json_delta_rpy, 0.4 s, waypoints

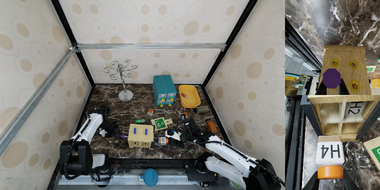R 134 -108 97, 4 73 -68, 99 -10 -5, 36. L 161 217 119, -13 -51 -85, 99 -9 -10, 17. Camera -137 68 883, 65 0 -76, 0 -100 1

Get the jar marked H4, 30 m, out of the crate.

{"right": {"position": {"x": 28.0, "y": -57.1, "z": 22.7}, "rotation": {"roll": -32.7, "pitch": 0.1, "yaw": 3.5}, "grip": 0.32}, "left": {"position": {"x": 0.0, "y": 0.1, "z": 0.0}, "rotation": {"roll": 0.1, "pitch": 0.0, "yaw": 0.0}, "grip": 0.00}}
